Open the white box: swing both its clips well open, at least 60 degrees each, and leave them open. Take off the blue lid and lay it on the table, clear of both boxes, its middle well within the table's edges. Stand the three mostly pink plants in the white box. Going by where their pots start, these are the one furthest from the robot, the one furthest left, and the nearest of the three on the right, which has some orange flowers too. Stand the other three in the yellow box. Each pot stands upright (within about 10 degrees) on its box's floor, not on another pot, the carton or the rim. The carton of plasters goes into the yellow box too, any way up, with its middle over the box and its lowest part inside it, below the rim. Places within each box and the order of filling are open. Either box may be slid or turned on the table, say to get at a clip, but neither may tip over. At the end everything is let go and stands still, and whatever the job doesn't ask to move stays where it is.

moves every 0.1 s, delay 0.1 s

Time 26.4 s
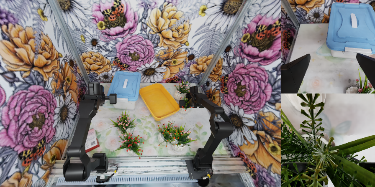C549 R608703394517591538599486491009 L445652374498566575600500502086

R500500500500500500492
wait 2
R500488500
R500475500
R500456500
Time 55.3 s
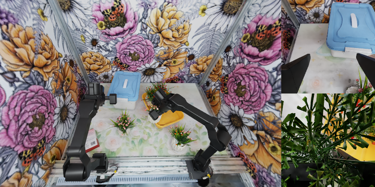C549 R535675361484591539575486565010 L445652374498566575600500502086

R462505445500481500491
R466508446500481500491
R479525462500487500491
R488540479500493500491
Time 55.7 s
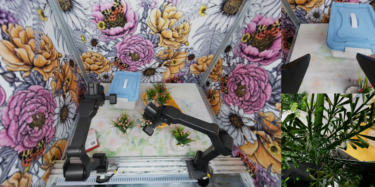C549 R521678339475591533556486582010 L445652374498566575600500502086

R496545494
R498541499
R499533501
R499528500
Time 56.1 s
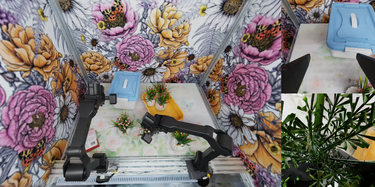C549 R519694336474591532553486584010 L445652374498566575600500502086

R499521500
R500518500
R500509500
R500503500
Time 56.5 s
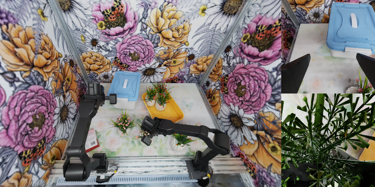C549 R519703336474591532553486584010 L445652374498566575600500502086

hold
hold
R500500500500500501518
R500499500500500501518
R499500500500500500517
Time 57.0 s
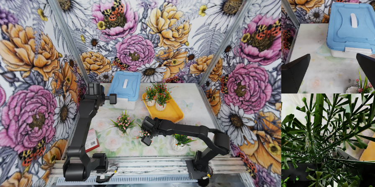C549 R519703336473591532553486584020 L445652374498566575600500502086

hold
hold
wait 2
R501489499 L507503506498501500492
R501478500 L515506512496502500492
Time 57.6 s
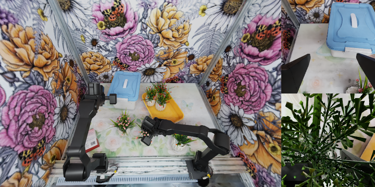C549 R519702336473591532553486584027 L446652375498566575600501502083

R504460504500501500500 L528510520492504500484
R508449508500503500500 L535513525490505499485
R526460525500511501500 L541514526489506500478
R541477540500517502500 L542514524490505501493
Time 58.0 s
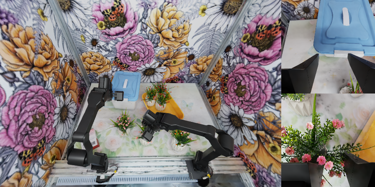C549 R522687339474591533556486581027 L457656383503574567600500495055

R553490545499521502500 L534511517492504501485
R556492542500521502500 L525508512494502500500
R558495536500521503506 L511503506497501500494
R561495533500522503506 L504501502499500500505
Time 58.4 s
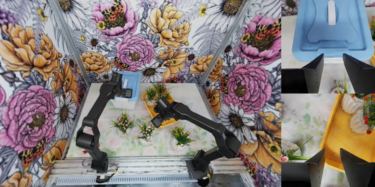C549 R542682357482590539578488562028 L470660389506581558599500490039

R564495527500522503505
R565494523500522502500
R567494517500522502500
R568494512501522502500
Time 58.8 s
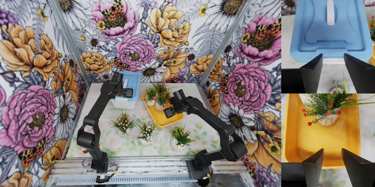C549 R568679368492590544593491535033 L470661389506581558600500490039

R569494505501522503505
R569494501501523502505
R569494494502523502500
R568495489502523502500
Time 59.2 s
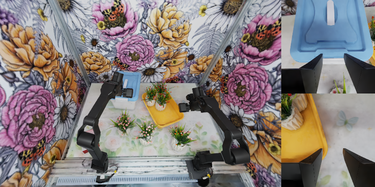C549 R596677370503589546600494503038 L470661389505581558600500490039

R568495482502524502500
R566494478502524502500
R560494473502523502505
R555495471502521502505
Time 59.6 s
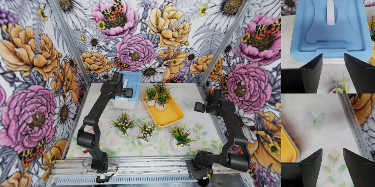C549 R623674363517588545595498470039 L470661389505581558600500490039

R540496475501516501500
R528497480501512500500
R512498490501506500500
R504499496
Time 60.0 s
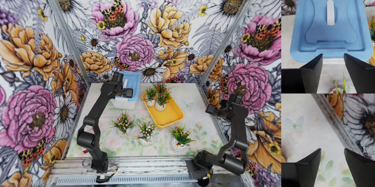C549 R638673355525587543587499451043 L470661389505581558600500490039

hold
hold
hold
L500511502496500501500
L501522504491500501500
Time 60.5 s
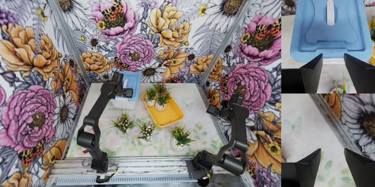C549 R638672354525587543587499450043 L470661390505582558600500490039

L501529503490500501500
L500528501491500501500
L500522497495500500500
L500515494
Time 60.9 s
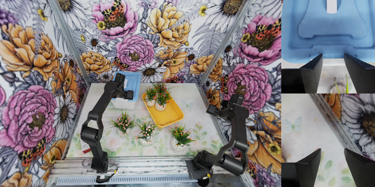C549 R638673354525587543587499450043 L470671390504588547600501490039

L500509490
L499508486
L498504485
L498500485
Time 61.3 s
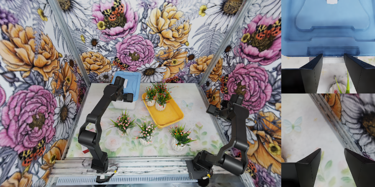C549 R638673354525587543587499450043 L470674386504588548600500490039

L499487493
L500474500502500500500
L503470524508500499500
L505474544511500499500
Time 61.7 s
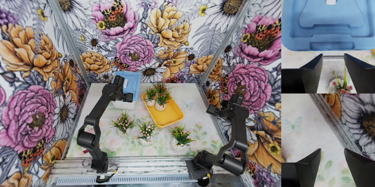C549 R638673354525587543587499450043 L470668385505587549600500490039

L506486559511500499500
L506496565510500499500
L505502564509500499500
L505501559509500499500
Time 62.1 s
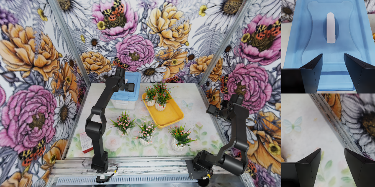C549 R638673354525587543587499450043 L472664409505579561600500491039

L504500545507500500500
L502501533505500500500
L500500516
L500500505
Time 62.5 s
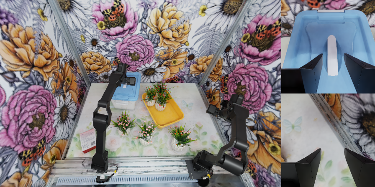C549 R638673354525587543587499450043 L473665425506574567600501491039

hold
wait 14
L501506503
L500512507501500500500
L501518508
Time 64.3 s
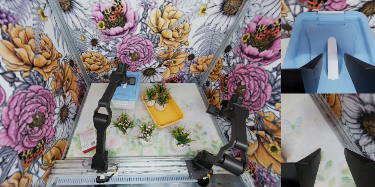C549 R638673354525587543587499450043 L474666427506573568600501491039

L501519508498500500500
L501516505496500500500
L500513502496500500500
L500507500498500500461
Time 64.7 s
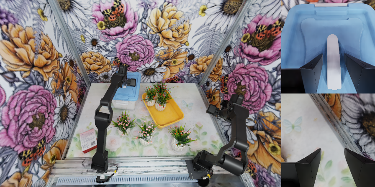C549 R638673354525587543587499450043 L474673429506575566600501491039

L500503500499500500461
L500502500499500500476
L500501500500500500481
L501502500500500501481
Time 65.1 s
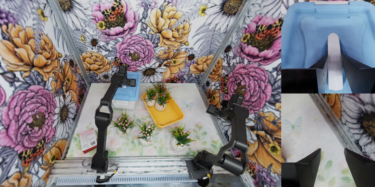C549 R638672354525587543587499450043 L474673429506575565600500491020

L500502500499500501481
hold
hold
hold
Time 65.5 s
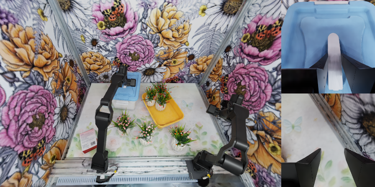C549 R638672354525587543587499450043 L474673429506576565600500491019

hold
L501500491498501500490
L503498482497502500490
L506500473495503500490
L507501468495503501490
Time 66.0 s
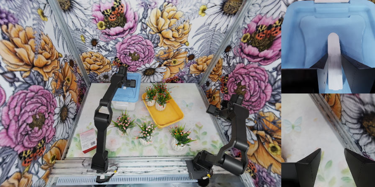C549 R638672354525587543587499450043 L474673425506577563599501490019

L506500466495503501490
L506501466494503501490
L504500469495503500490
L503501472495503500490
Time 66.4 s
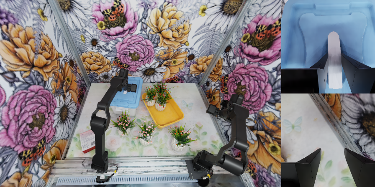C549 R638672354525587543587499450043 L476673412508582557599501486019

L503500484497502500520
L502499495499501500520
L501499499500500500519
L500499500
